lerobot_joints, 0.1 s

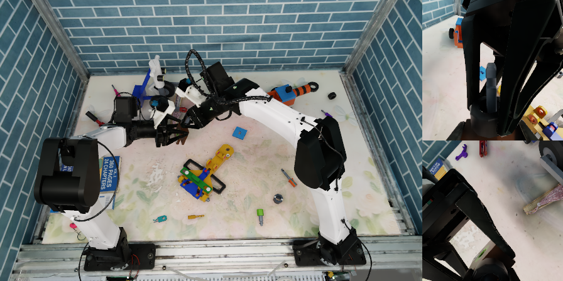R joints 39 125 111 -41 -32 0, 373 108 156, 5 72 -69, 77 -47 -44, 29. L joints -4 102 55 -1 68 35, 365 122 134, 18 -94 -28, -95 -24 19, 48. Camera -100 31 833, 51 0 -86, -2 -100 -1
{"right_j1.pos": 38.6, "right_j2.pos": 125.1, "right_j3.pos": 111.2, "right_j4.pos": -40.7, "right_j5.pos": -32.1, "right_j6.pos": -0.2, "right_grip.pos": 32, "left_j1.pos": -3.7, "left_j2.pos": 102.4, "left_j3.pos": 55.1, "left_j4.pos": -0.7, "left_j5.pos": 68.3, "left_j6.pos": 35.2, "left_grip.pos": 52}

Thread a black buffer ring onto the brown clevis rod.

{"right_j1.pos": 38.6, "right_j2.pos": 125.1, "right_j3.pos": 111.2, "right_j4.pos": -40.7, "right_j5.pos": -32.1, "right_j6.pos": -0.2, "right_grip.pos": 72, "left_j1.pos": -3.7, "left_j2.pos": 102.4, "left_j3.pos": 55.1, "left_j4.pos": -0.7, "left_j5.pos": 68.3, "left_j6.pos": 35.2, "left_grip.pos": 37}
